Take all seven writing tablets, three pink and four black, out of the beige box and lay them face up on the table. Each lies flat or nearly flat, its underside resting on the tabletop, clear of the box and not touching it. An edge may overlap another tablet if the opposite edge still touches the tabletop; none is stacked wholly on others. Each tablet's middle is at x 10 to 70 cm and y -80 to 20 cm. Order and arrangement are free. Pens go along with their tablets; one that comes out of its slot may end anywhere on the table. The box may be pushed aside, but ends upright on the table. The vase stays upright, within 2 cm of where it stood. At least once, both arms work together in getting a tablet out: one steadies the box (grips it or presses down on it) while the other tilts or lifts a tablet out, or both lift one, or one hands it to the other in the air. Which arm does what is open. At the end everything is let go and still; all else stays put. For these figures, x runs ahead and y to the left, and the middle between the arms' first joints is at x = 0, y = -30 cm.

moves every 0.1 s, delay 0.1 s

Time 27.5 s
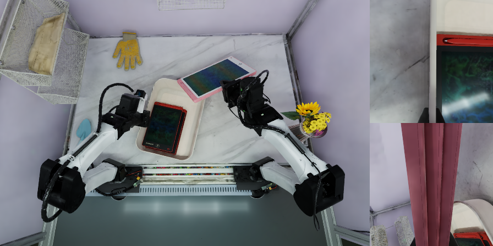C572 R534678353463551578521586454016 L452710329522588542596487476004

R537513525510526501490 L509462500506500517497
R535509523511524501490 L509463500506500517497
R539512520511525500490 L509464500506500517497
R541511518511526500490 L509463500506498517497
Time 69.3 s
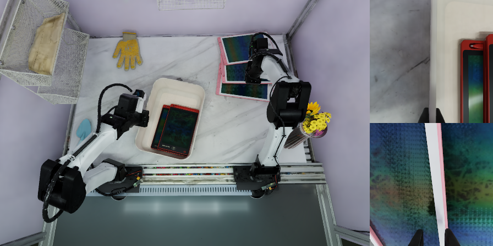C572 R575719378504598517487518402019 L450711329524587543596485476004

R491479489505500502500 L501507499
R492480491505500502500 L501507499
R493480494505501502500 L501506499
R493481496505501502500 L501507499
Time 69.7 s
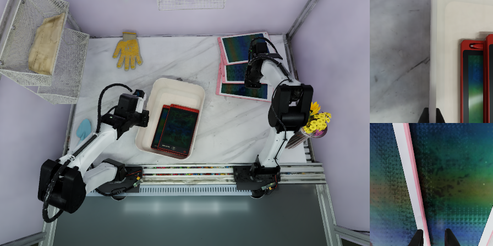C572 R574719373504599516487516402019 L450711329524587543596485476004

R493482496506501502500 L501507499
R493483494506501502500 L501506499
R493483494506500502500 L501507499
R493481498506500502500 L501506499
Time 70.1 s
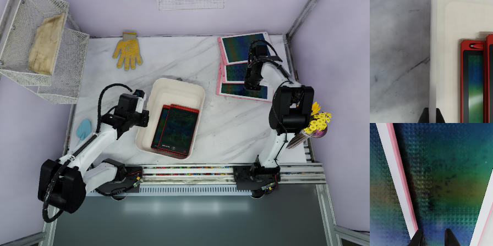C572 R574720370504599515487516402019 L450711329524587543596485476004

R493480501506500502500 L501507499
R494481503506500502500 L501507499
R494481502506500501500 L501506499
R494481502506500501500 L501507499
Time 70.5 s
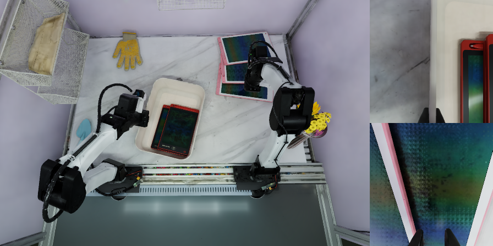C572 R574719369504599516487516402019 L450711329524587543596485476004

R494481502505500501500 L501507499
R495482503505501501500 L501507499
R497489502503501501500 L501506499
R499496501 L501507499
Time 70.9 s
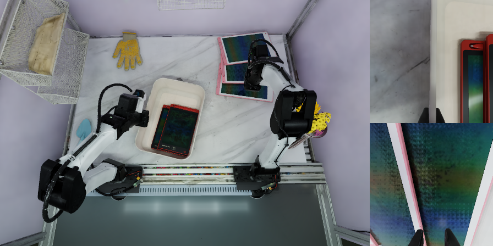C572 R572715370503598520487521403019 L450711329524587543596485476004

L501507499
L501507499
L501507499
R499506514499496500500 L501507499
R498511528499492500500 L501506499
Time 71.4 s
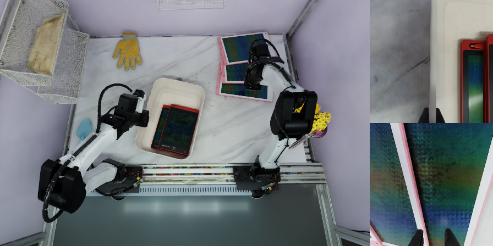C572 R572714370503598521486521403019 L450711329524587543596485476004

R499512527499492500500 L501506499
R500521515498494500500 L501507499
R501525502497496500500 L501507499
R502528501498498499500 L501507499
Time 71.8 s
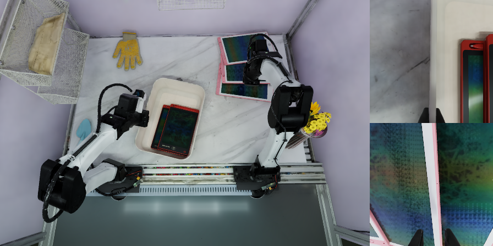C572 R571715377501597522491522403019 L450711329524587543596485476004

R502535500498498499500 L501507499
R503534498497498499500 L501506499
R503529499497498499500 L501507499
R502520501 L501506499
